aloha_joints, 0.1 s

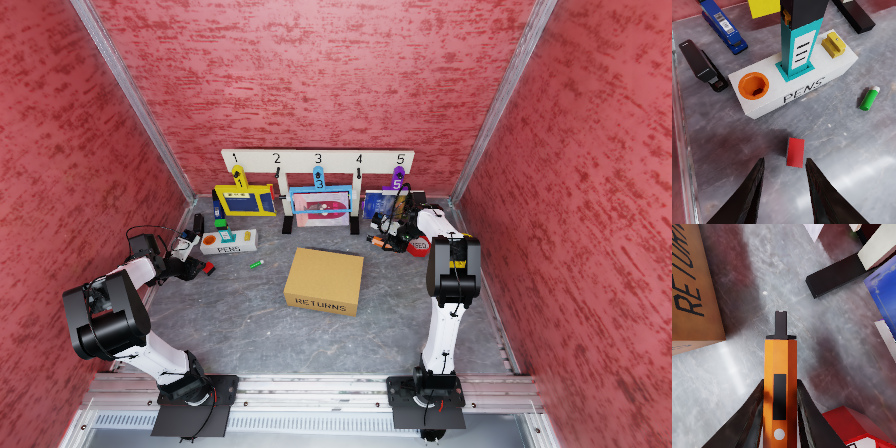R joints -2 120 92 -50 -28 -62, 441 -241 75, 19 44 -88, 90 -43 -2, 27. L joints 28 94 52 -18 29 42, 362 405 71, 59 -23 -77, -38 -93 -1, 44. Camera -125 -63 881, 63 0 -77, 1 -100 0
[0.495, 1.649, 0.902, -0.314, 0.514, 0.737, 0.46, -0.031, 2.088, 1.603, -0.878, -0.488, -1.090, 0.29]

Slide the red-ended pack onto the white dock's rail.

[0.538, 1.677, 0.887, -0.373, 0.597, 0.915, 0.46, -0.031, 2.060, 1.600, -0.881, -0.493, -1.082, 0.00]
